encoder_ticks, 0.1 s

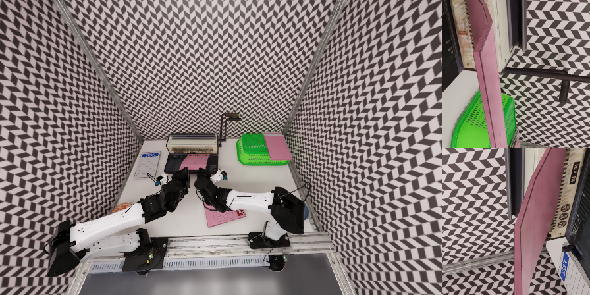R joints 64 88 52 17 45 108, 294 26 223, 93 29 -24, -25 0 -97, 2. L joints -60 61 41 -2 -46 -106, 268 92 252, 94 -20 -27, 26 -4 96, 35. Camera -126 -61 883, 65 -3 -76, -5 -100 0
2779,3048,2639,2239,2563,3278,2,1370,2739,2513,2029,1530,838,35

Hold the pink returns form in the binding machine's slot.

2779,3048,2639,2239,2563,3278,0,1412,2820,2491,2148,1564,856,36
